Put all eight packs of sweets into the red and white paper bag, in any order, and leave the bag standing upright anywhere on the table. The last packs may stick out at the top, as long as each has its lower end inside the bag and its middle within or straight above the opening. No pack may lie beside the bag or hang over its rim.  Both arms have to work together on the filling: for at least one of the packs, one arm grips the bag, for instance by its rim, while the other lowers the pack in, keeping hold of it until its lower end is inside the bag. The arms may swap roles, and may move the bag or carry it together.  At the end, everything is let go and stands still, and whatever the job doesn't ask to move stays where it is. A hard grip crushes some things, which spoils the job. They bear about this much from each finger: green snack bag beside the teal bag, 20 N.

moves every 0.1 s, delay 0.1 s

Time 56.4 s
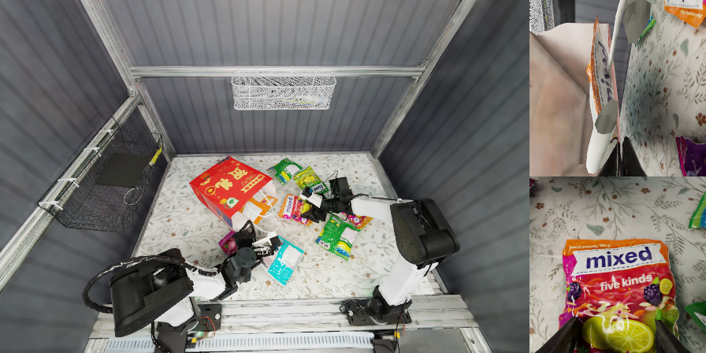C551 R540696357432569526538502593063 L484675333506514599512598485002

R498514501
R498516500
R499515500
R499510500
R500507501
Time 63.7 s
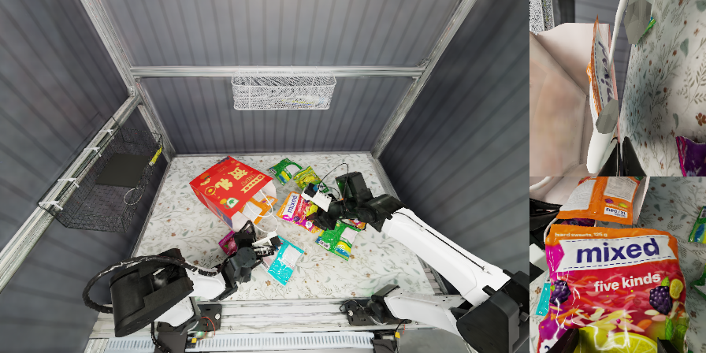C551 R534660331440575528548506588050 L484675333506514599512598485002

R473472499505515500500
R472467503507514502500
R481471509507513503500
R485477511506513502500
R488481511505512502500
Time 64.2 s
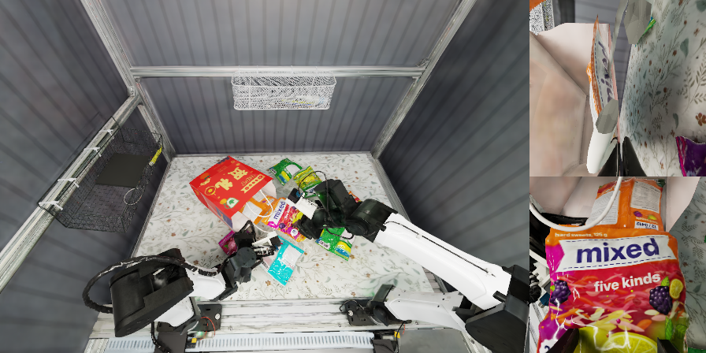C551 R523656324445578530554505584050 L484675333506514599512598485002

R485479509506510502500
R486478510506509504500
R488478511507508504500
R490479512507508504500
R491479512507507504500
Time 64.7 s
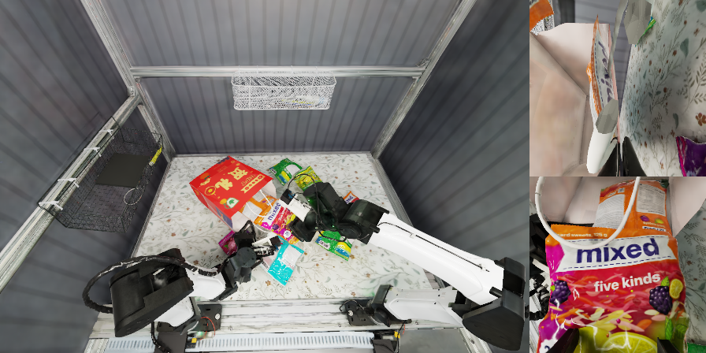C551 R518655321448579532558505581050 L484675333506514599512598485002

R490479512507507504500
R490479512507507505500
R491479512507506505500
R493480513507506505500
R495480514507506505500
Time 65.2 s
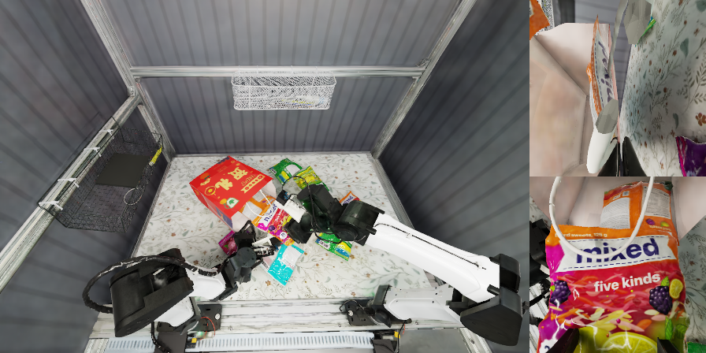C551 R515655320449580532559505580050 L484675333506514599512598485002

R496481514507505505500
R497481514507505505500
R496481514507505505500
R496481514507505505500
R496482513506504505500
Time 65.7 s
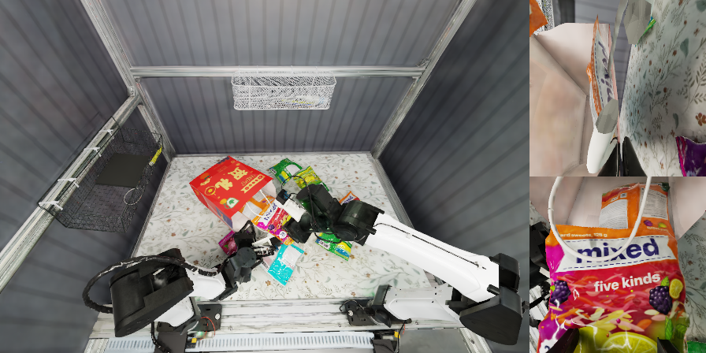C551 R515654321450580534561504579050 L484675333506514599512598485002

R496486510505502504500
R497491507504501503500
R499495504502501502500
R500497502
hold
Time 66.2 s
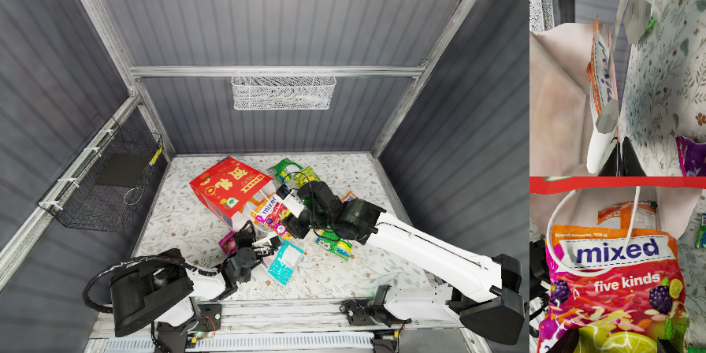C551 R514650323448576539563503578050 L484675333506514599512598485002

hold
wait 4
R488507500
R476515500499501501500
R464521504
R457525507498502500500
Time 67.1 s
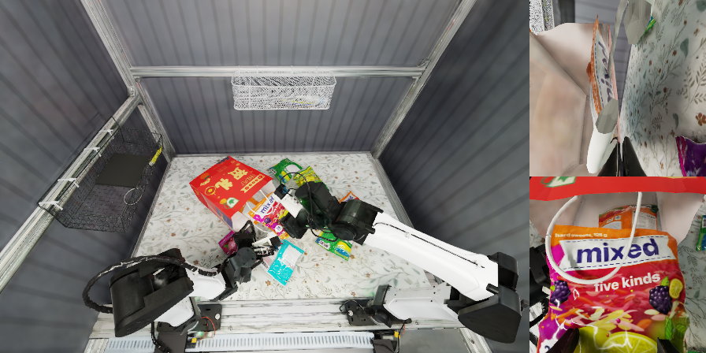C551 R511651324448575540563503577050 L484675333506514599512598485002

R468518508
R469509514
R467504519
R467503518
R466510518
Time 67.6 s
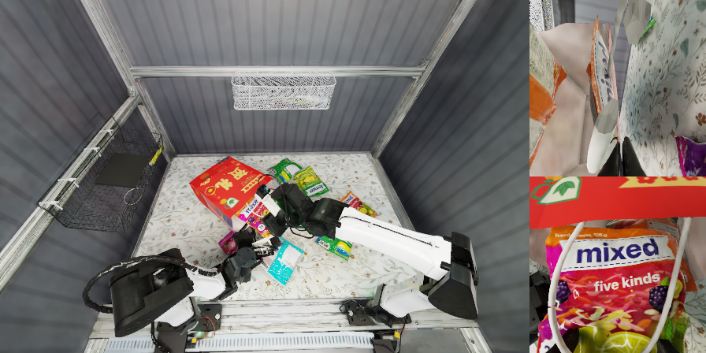C551 R497657328448576539565505576050 L484675333506514599512598485002

R468513517
R474511514
R476510513
R479510511
R478509512
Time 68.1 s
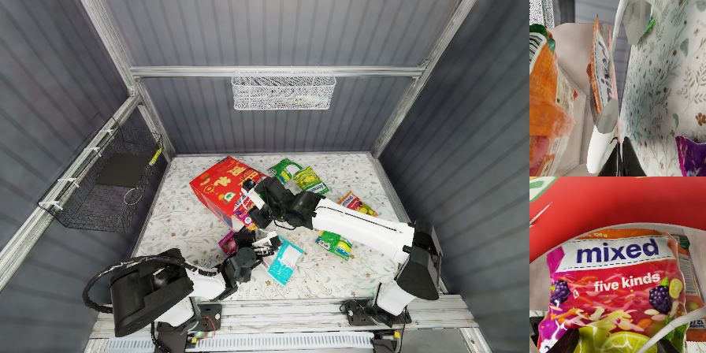C551 R487659335448575540565505576050 L484675333506514599513598485002

R485511508
R489515506498499497500
R491515505498499497500
R490513505499499497500
R491513504499499497500
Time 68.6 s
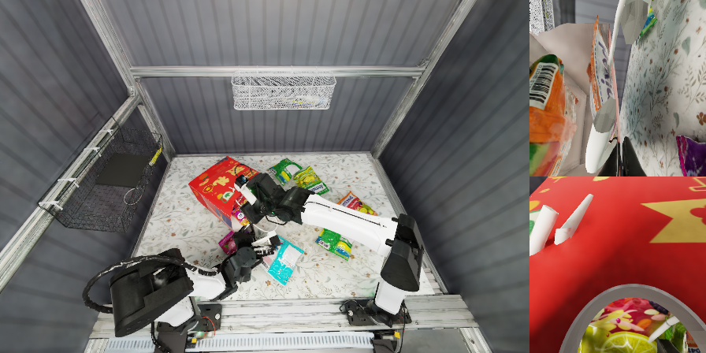C551 R481659339447574540565505576050 L483675333505514599513598486002

R492513504498499497500
R492514504498499496500
R493514504498499496500
R495515502498499496500
R498516500498499496500
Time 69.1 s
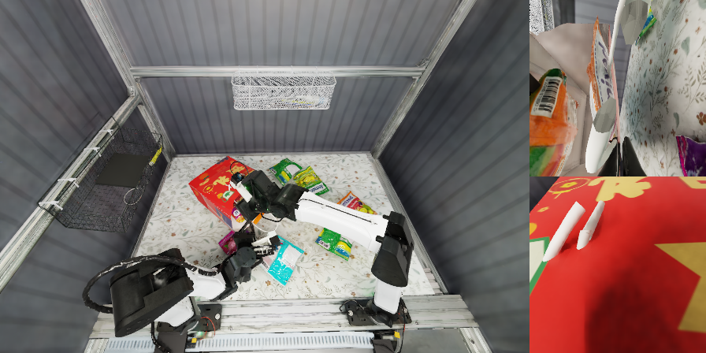C551 R478658341446574541565505576050 L484675333506514599513598486002

R500515499498499496500
R500514499498499496500
R500514498498499496500
R500513498498499496500
R501512498498499497500
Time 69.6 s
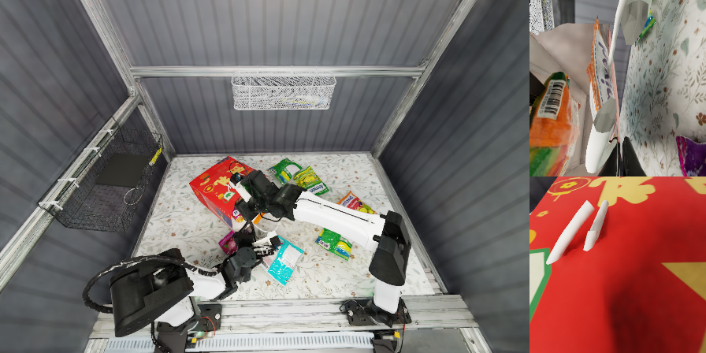C551 R477660342447575540565505576050 L484675333506514599512598485002

R501508498
R500503499
R500501499
hold
R500501499500500499514
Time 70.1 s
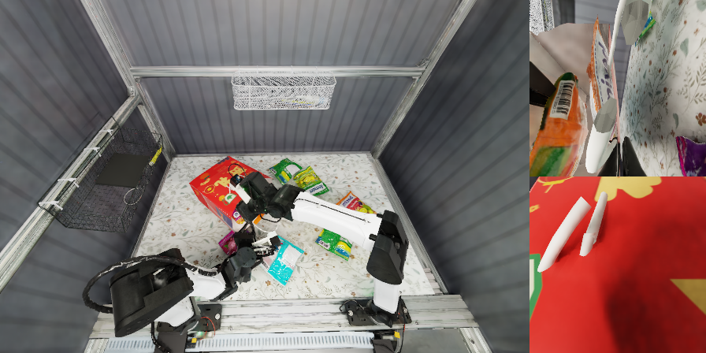C551 R477662342448576539565505576050 L484675333506514599512598485002

R500501500500500499514
R500501499500500500509
R498502496 L501498500
R499503496 L501498500
R499503496 L501498500
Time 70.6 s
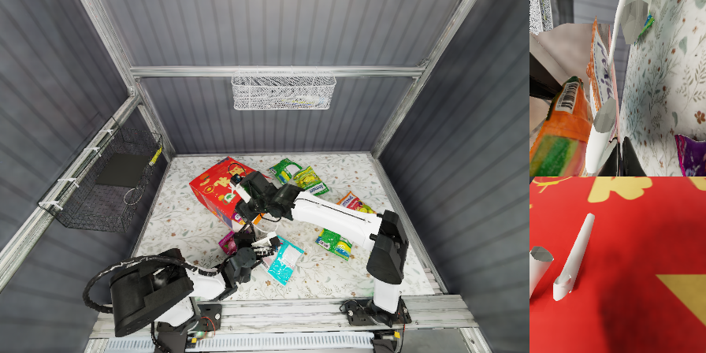C551 R478662343449576541565503576063 L484675333506514599512598485002

R499502496
R499503497
R499503497
R499502497
R499502497
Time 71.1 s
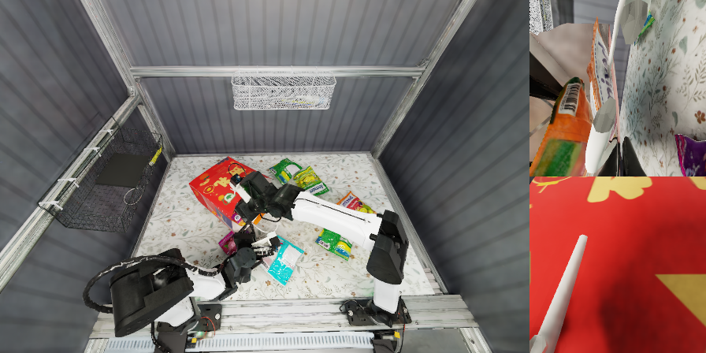C551 R478662342449576541565503576063 L484675333506514599512598485002

R499502497 L501498501
R499502498
R500501498 L501498501
R500501498
R500501498
R500501498
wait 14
R507493493
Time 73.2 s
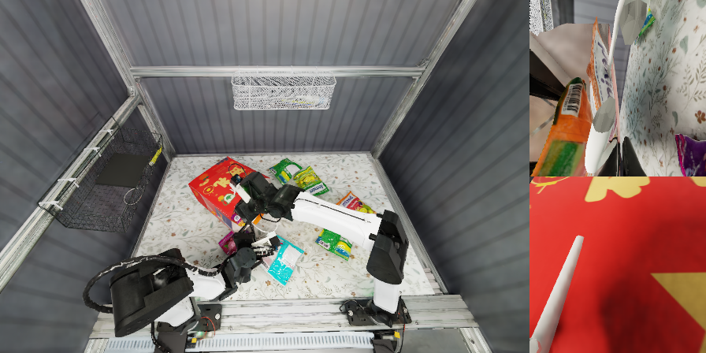C551 R477662342449576540565504576063 L483675333505514599512598485002

R513485487501500501500
R522475480502500502500
R527462478505500504500
R520464484506499504500 L498502499
R523470485506500503500 L498503499
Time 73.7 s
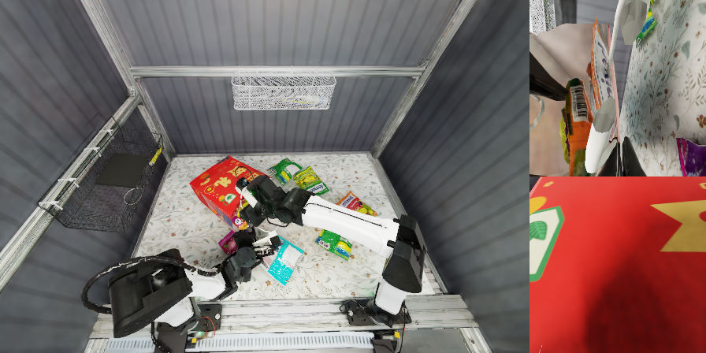C551 R483659335447576538565507576064 L484674333507513599514598486002

R528477486506501501500 L497504499
R539480488506504499500 L495504500
R532477499507505500500 L495504500
R533476499507505501500 L495504499
R537481498507506500500 L495504499
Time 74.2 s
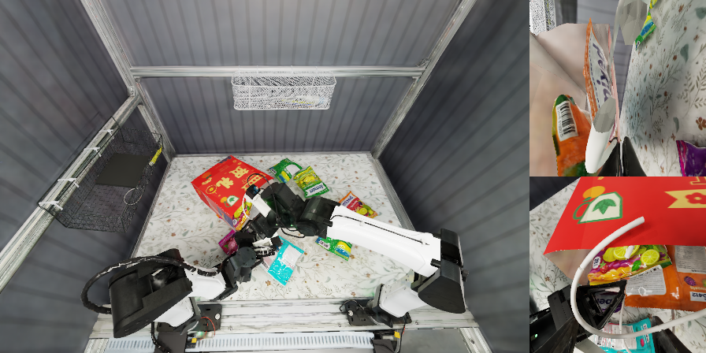C551 R491653325444575535561509579064 L485674333508513599513598485002

R544485492506506499500 L495504499
R535484498506506499500 L496504499
R536489511507506499500 L497504499
R540499522507507499500 L498503499
R547507527506507498500 L498503499
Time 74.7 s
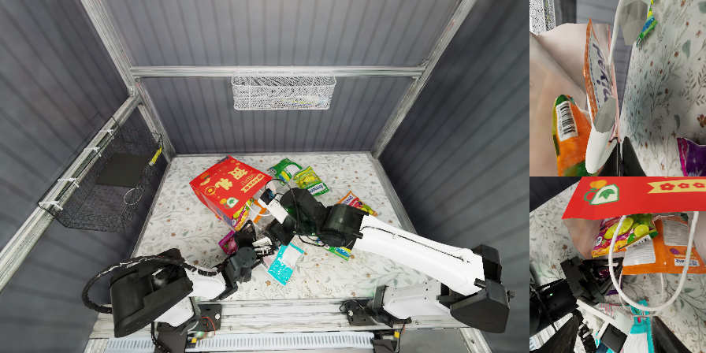C551 R502650318443574535560509579064 L484674333506513599513598486002

R546505536508507499500 L499502499
R539501540509505501500 L499502499
R528498536510504501500
R527501537510503501500 L502487498496500496498
R529502539510503501500 L505474497492500492498
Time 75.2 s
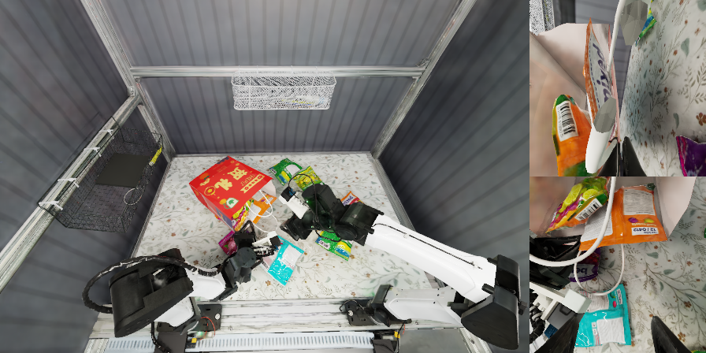C551 R517658325446576536565510576064 L484675333506514599512598485002

R533504542510503501500 L508459496490500488498
R527498536511503500500 L510465498492501489498
R525500534511502500500 L508480497490501494498
R525504535511502500500 L505493496487502498498
R531511539510503499500 L505486495486502496498
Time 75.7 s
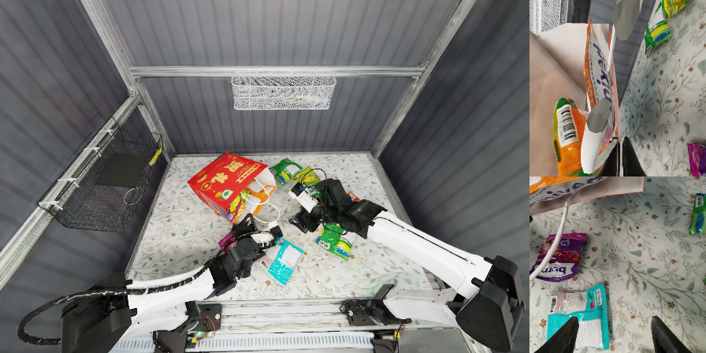C551 R525663333445575538565510575064 L485661333507517598527594481002

R527507536509504498500 L505480496491502494498
R506513524509503498500 L504472497491501490498
R490519514509503498500 L503472498489501489498
R490516510508503497500 L502478498490501491498
R487510508508506497500 L500476499492501490498
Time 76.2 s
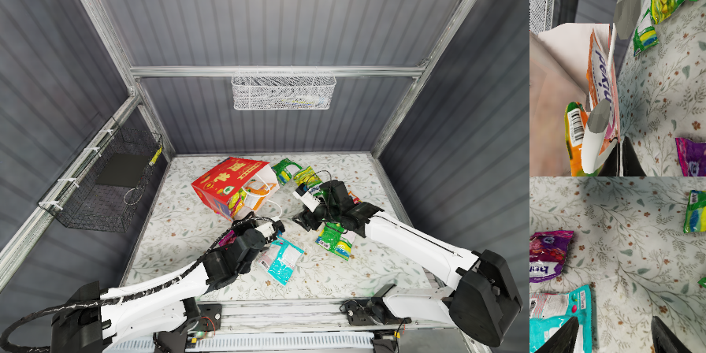C551 R528671337444573538564509577064 L488655332510532594533588467002

R483502509509509498500 L497479499492500491498
R476503503509510498500 L497477500491500490498
R486504508508511498500 L498477500494500491498
R487504509507512498500 L497476500494500490498
R485504509508513498500 L496476501493500491498
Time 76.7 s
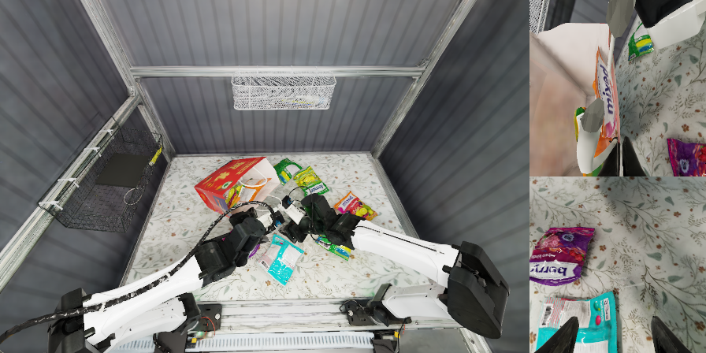C551 R516676330443573537561508579064 L488650332514540591541581458002

R476505504508512498500 L495474502492499490498
R484502508508511499500 L497475501495500492498
R485500512508513499500 L498475501495501491498
R481497512509514500500 L496478502493501491498
R473499507509513500500 L494474504492500489498
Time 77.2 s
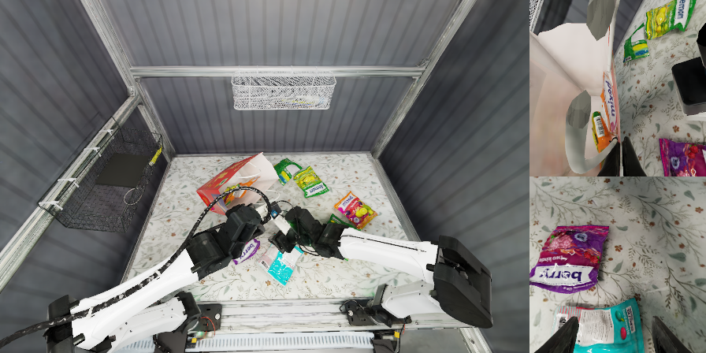C551 R506681323445574539563506578064 L487646333518547586549572451002

R478494511509511501500 L496475503495500491498
R477490515510512502500 L496476504493501489498
R474489515510513503500 L495478505490502487498
R475490514510512503500 L494478506490501488498
R473493509509511502500 L495478505491502487498
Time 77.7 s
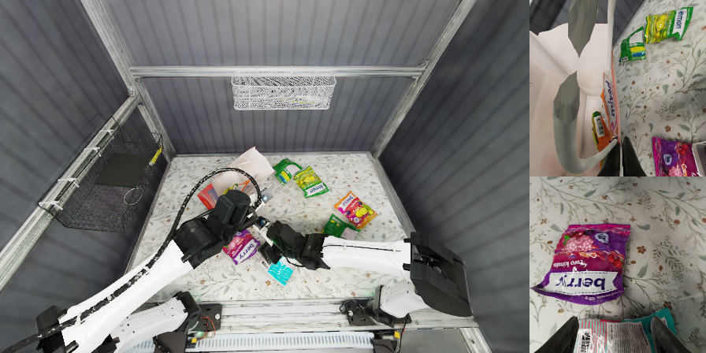C551 R495685315447575540564504577064 L483640336522554581559559445002

R472494510509512502500 L498481504491503487498
R466494508509512502500 L497482505490503486498
R475493512509512502500 L499483504493503489498
R489490519509512502500 L492484510492504486498
R500487526509512502500 L484485516490504483498
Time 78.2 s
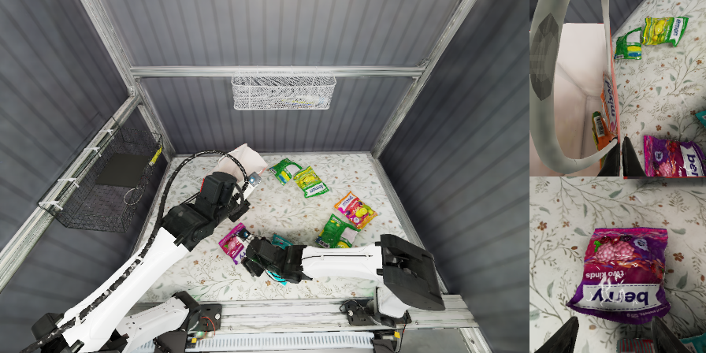C551 R483689308448575541564503577064 L480638340528561574567542439002

R502486528509511502500 L486484515492503485498
R501486527508510502500 L487487516492505485498
R501486526508509502500 L493489513493508484498
R501486526508509502500 L493490514493509482498
R501488523508508502500 L492490514495507485498
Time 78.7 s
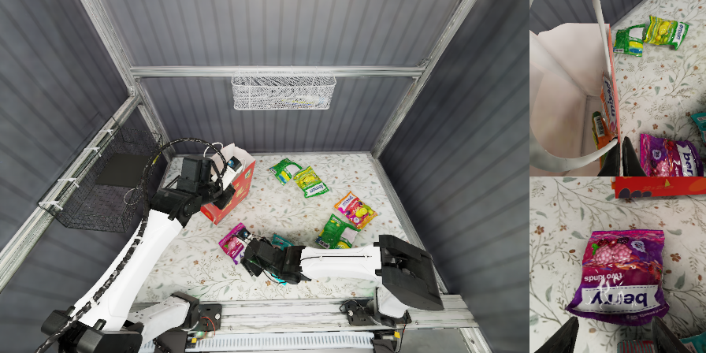C551 R483688309448574543567503575064 L469640349535567565576520438002

R502492518506506501500 L497490509497508488498
R503497513505505500500 L502492505497509489498
R502499507503503499500 L503493503498509491498
R501500503 L504494501497508492498
L505495500497508492498
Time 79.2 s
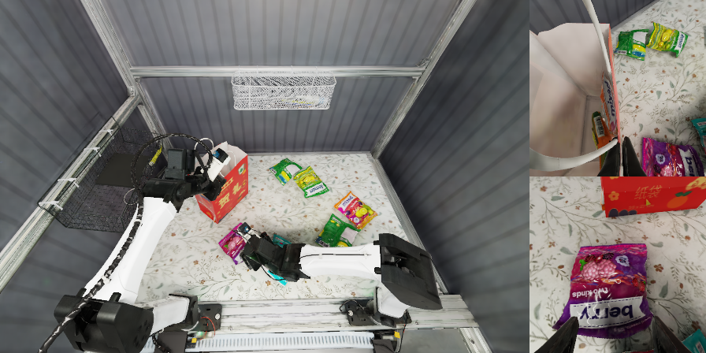C551 R483685314450570551571499570064 L463640354541566562578510438002

L505496499497507493498
L504497498497507493498
L504498499496506493498
L505498498496506493498
L507497496497506495498
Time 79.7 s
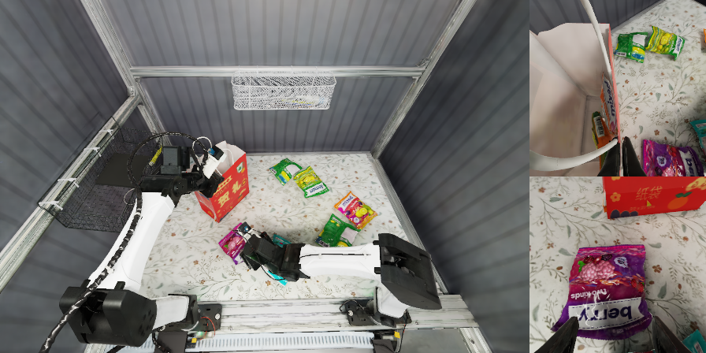C551 R483685315451570552572499570064 L461641357546565561578504437002

L508497494497506496498
L509497493497506496498
L509497493497506496498
L509497493497506496498
L508497492497505496498
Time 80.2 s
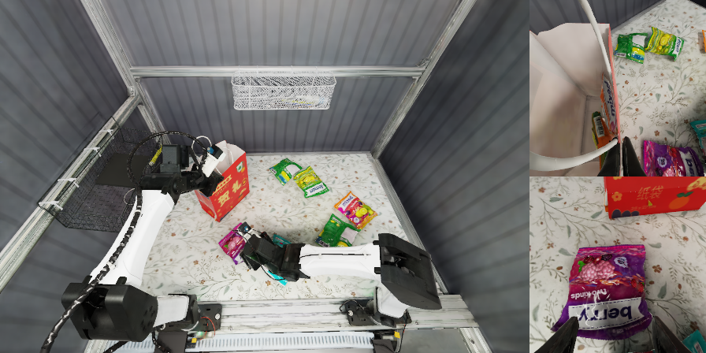C551 R483685315451570552572499570064 L460641358547565560577503436002

L507498493498504496498
L505498494499503497498
L503498497
L501498499
L500498500
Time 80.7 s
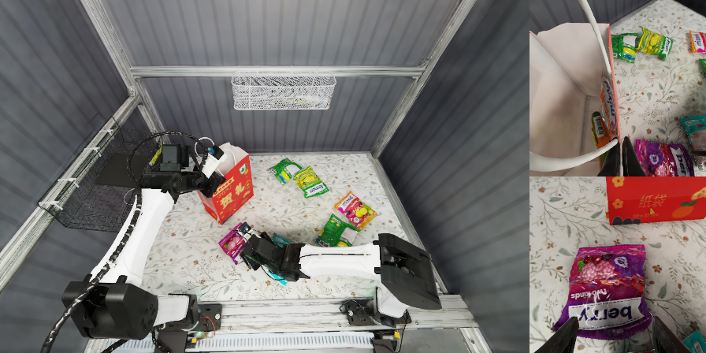C551 R483685315451570552572499570064 L462641356551565556574499433002

L500498500
L500498500
L500498500
L500498500
L500498500
L500498500
L500498500
L500498500
L500498500
L500498500
L499498500
L499498500
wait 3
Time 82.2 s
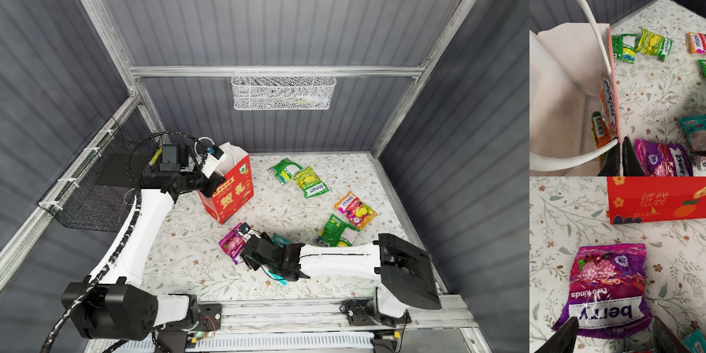C551 R483685314451570551571499570064 L462640356552565556574499433002

hold
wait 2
R492512503
R486522505
R482529507
R484528507
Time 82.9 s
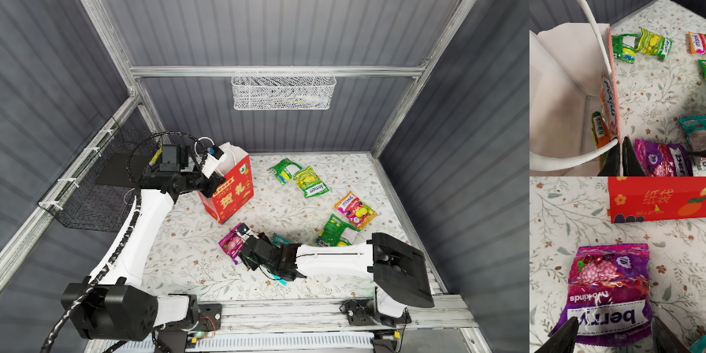C551 R481689315452571551571498570064 L462640356552565556574499433002

R486519506
R487511506501500504500
R488508506501500504500
R491506506501500504500
R493507505501500503500
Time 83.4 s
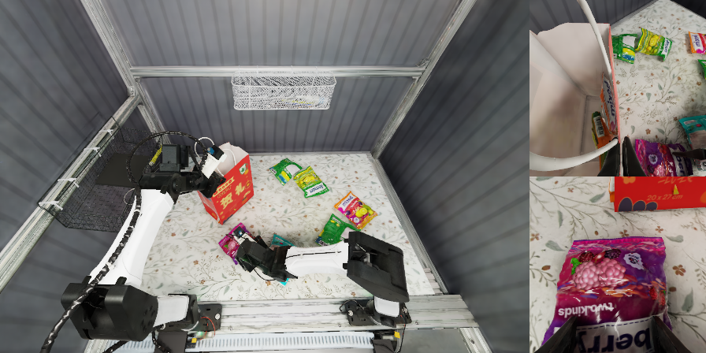C551 R478697316452572551571498570064 L462640356552565556574499433002

R495508504
R496511503
R498513503
R499513502
R500510502
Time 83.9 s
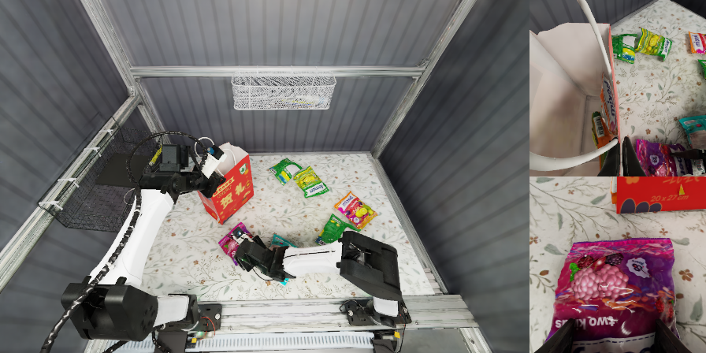C551 R476699317450570551571499571064 L462640356552565556574499433002

R501509501
R502509501
R502509501
R502509501
R502509501
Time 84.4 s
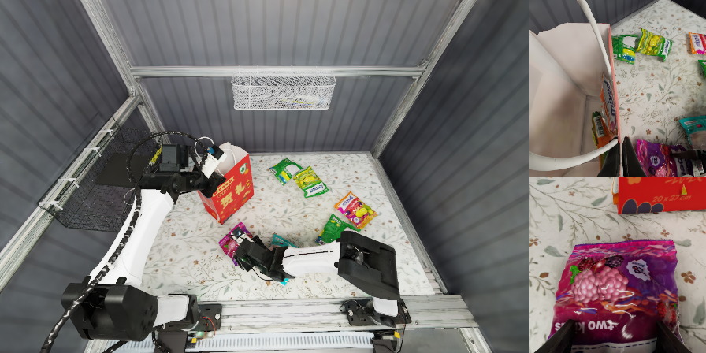C551 R475700317450569551571499571064 L462640356552564556574499433002

R503508500
R503508499
R504508498
R504507498
R505507498
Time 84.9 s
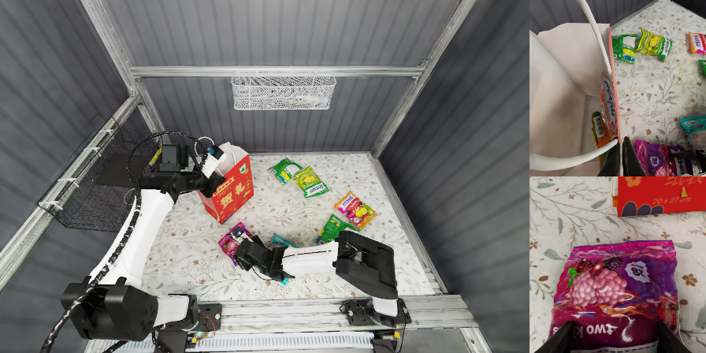C551 R475700318449568552571500570064 L462640356552564556574499433002

R505507498499500497500
R505507498499500497500
R504506498499500497500
R504506498499500497500
R504506498
R504506498
R504505498
R504505498
R504505499
R504505499
R504505499
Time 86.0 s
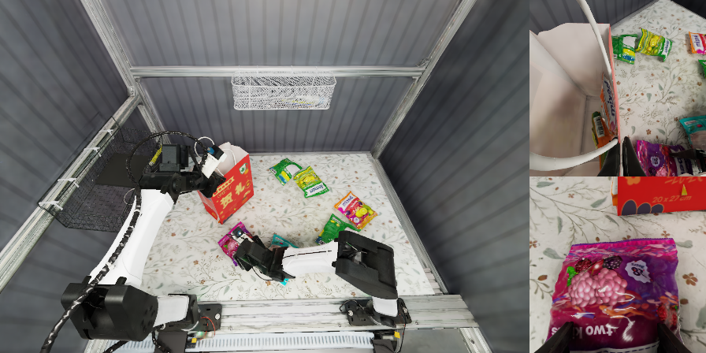C551 R475700318449568552571500570064 L462640356552564556574499433002

R503504499
R503504499499500498495
R503504499499500498495
R503504499499500498492
R503503500500501498492
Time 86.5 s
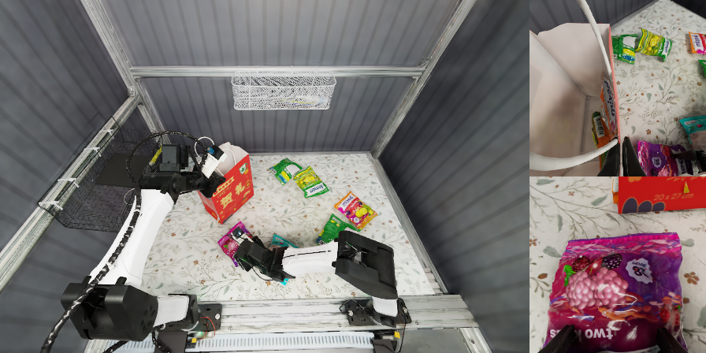C551 R475701317449569551571500571059 L462640356552564556574499433002

R503503500500501499492
R502502500500501499492
R502502500499501499492
R502502500500501499492
R502502500499501499495
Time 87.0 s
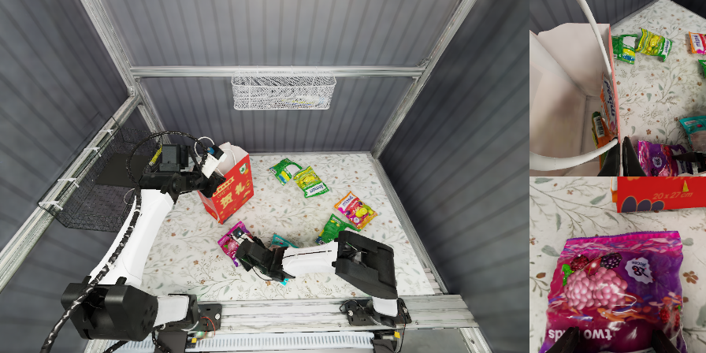C551 R475701318449569551571500570051 L462640356552564556574499433002

R502502500499501499506
R502502500
R502503500
R502502500
R502502500
R502502500
R502502500
R502502500
R502502500
R502494500
R502486500
R501471500
R501456500
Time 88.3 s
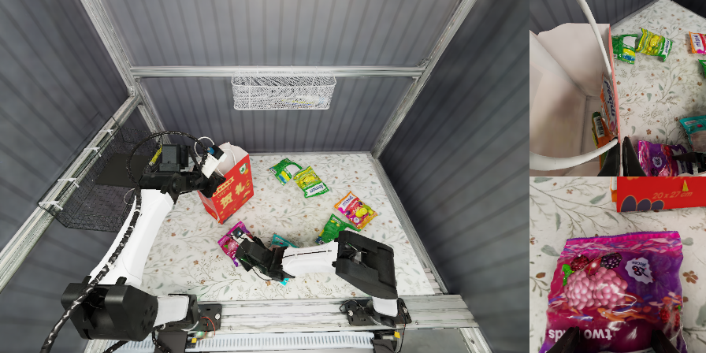C551 R475701317450570551571499570050 L462640356552564556574499433002

R500457500
R497443503501500504500
R492427506501500508500
R488428507502500510500
R482432510504500514500
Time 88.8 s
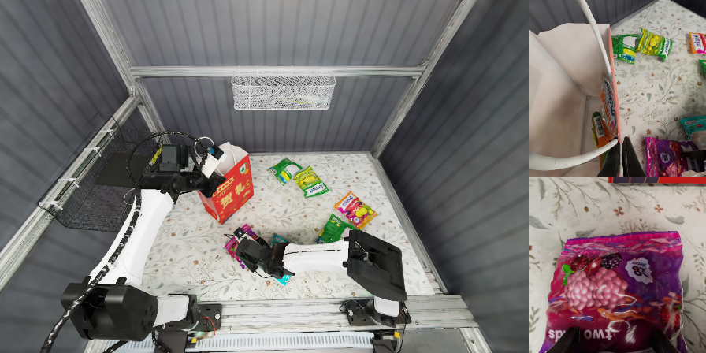C551 R482699315462580546570492571050 L462640356552564556574499433002

R481425511505500515500
R480432510505500515500
R478432511506501517500
R476434511507501519500
R488431513506500518500
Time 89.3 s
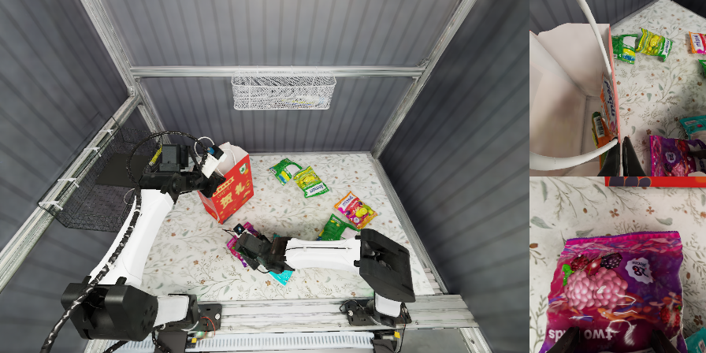C551 R484694315466583544569491572050 L462640356552564556574499433002

R499424516506500517500
R496424516506500518500
R503425516506500516500
R498440511506499514500
R508444510505499512500 L509501493503500504498
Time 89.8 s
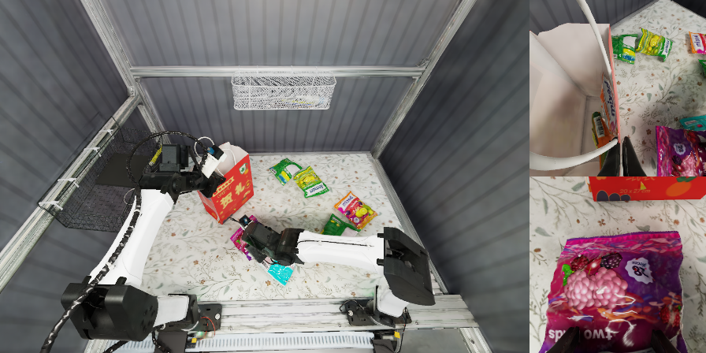C551 R489684318465583543570493571050 L462640356552564556574499433002

R515442512504499512500 L517502485507500507498
R524439514504499512500 L524502478510500511498
R514441514506499514500 L520501482507499508498
R514443512506498513500 L517502486508497509498
R516446511505498512500 L515505489509496510498
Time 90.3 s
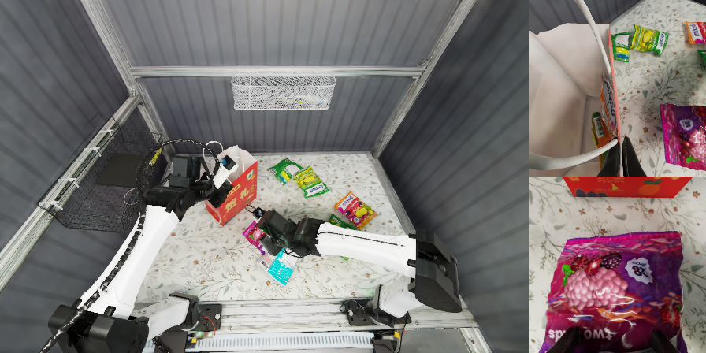C551 R502678320467585540570494571050 L470641348548564560571511430002

R522445511505498511500 L517506486512495512498
R515447511506498512500 L512505490509495510498
R516447511507498511500 L511507492509494510498
R518449511506497510500 L512509492510494510498
R525447512506497510500 L516512487512494512498
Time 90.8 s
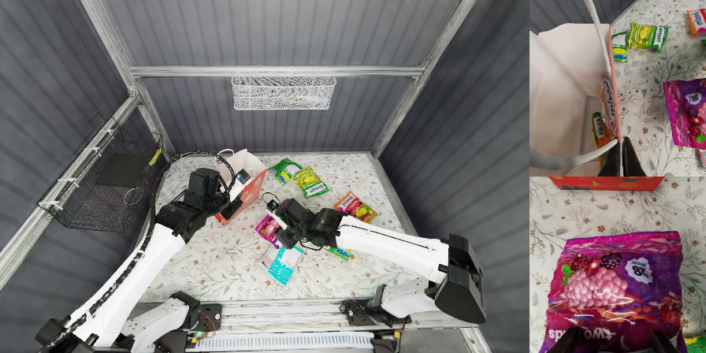C551 R514672322469588537570495571050 L478643341542562566568528432002

R517449512507497511500 L509509492509494510498
R517447512508497511500 L508511494509493510498
R518448511508496510500 L510514492510493510498
R523445512508496510500 L513517487512493513498
R515444514510497511500 L507513492510493510498
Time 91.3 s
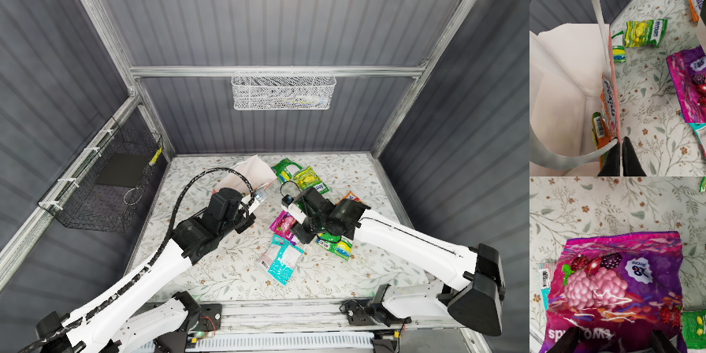C551 R528667324473591531569496572050 L487648334535558573561545435002

R515442515511496511500 L506515494510492510498
R517443514510496511500 L508518492510493510498
R523443514510495510500 L511522489512493513498
R517446513511496510500 L506517494510492510498
R517445511512495509500 L506519495510492510498
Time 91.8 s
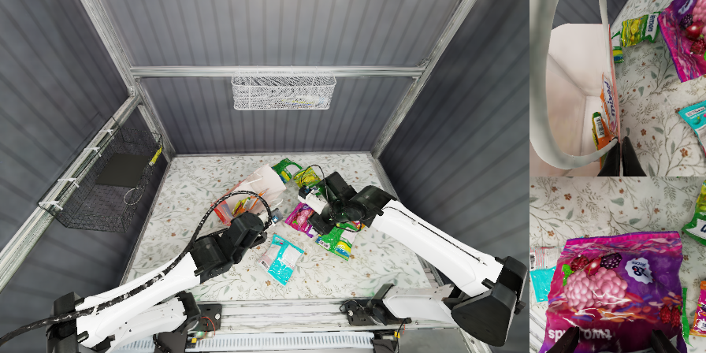C551 R541661327474593528570498571050 L494654327529552580554560441002

R519445511511494508500 L506522494511492511498
R525443512511494507500 L509527491513493513498
R518448511512496507500 L504521495510493511498
R495450500510494505500 L504525494511493512498
R475450492507493502500 L506530491513493513498
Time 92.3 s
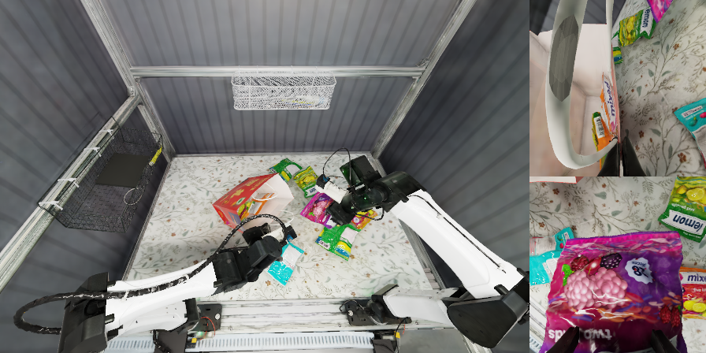C551 R553652330475594525570499572050 L500661323523545586547572449002

R469450492507494502500 L506532490513493514498
R465458493508498502500 L500522494510493510498
R465467492507502502500 L494510500506494505498
R462470492507503503500 L491505502504495503498
R467470498508504506500 L490505502503495503498
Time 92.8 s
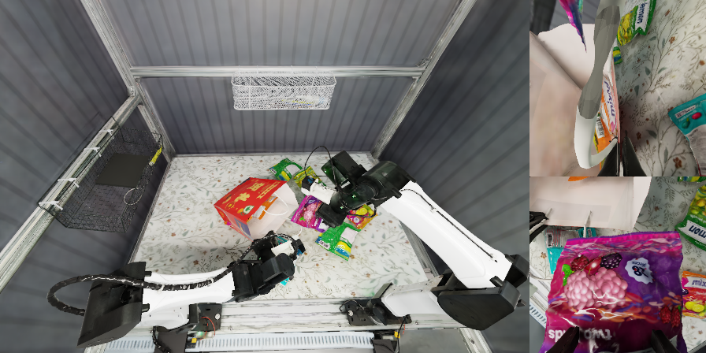C551 R541644323479596519561498579050 L504669320518538591539582458002

R472470501509505507500 L491504501503495503498
R475470502510505507500 L491504501503494503498
R474469502510504508500 L490504501502495503499
R475470502509504509500 L490505502502495504499
R479471504509504509500 L491504501501496504498
